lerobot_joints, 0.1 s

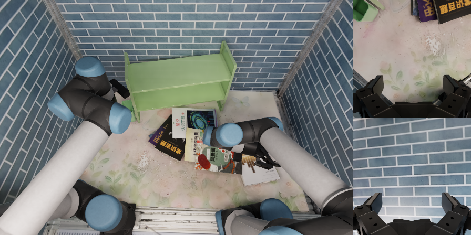R joints -168 -103 132 -52 -156 -19, 215 -353 264, -17 -97 -16, 98 -18 5, 85. L joints -204 -116 116 -89 -90 18, 328 302 305, -3 0 -100, -68 -74 2, 85. Camera -113 29 1000, 55 3 -83, 2 -100 -2
{"right_j1.pos": -167.9, "right_j2.pos": -102.9, "right_j3.pos": 131.5, "right_j4.pos": -52.3, "right_j5.pos": -156.4, "right_j6.pos": -18.7, "right_grip.pos": 100, "left_j1.pos": -204.4, "left_j2.pos": -116.1, "left_j3.pos": 115.9, "left_j4.pos": -88.6, "left_j5.pos": -90.4, "left_j6.pos": 18.5, "left_grip.pos": 100}

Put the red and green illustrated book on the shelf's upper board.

{"right_j1.pos": -155.5, "right_j2.pos": -98.1, "right_j3.pos": 136.9, "right_j4.pos": -38.7, "right_j5.pos": -179.1, "right_j6.pos": -30.4, "right_grip.pos": 100, "left_j1.pos": -204.4, "left_j2.pos": -116.1, "left_j3.pos": 115.9, "left_j4.pos": -88.6, "left_j5.pos": -90.4, "left_j6.pos": 18.5, "left_grip.pos": 100}
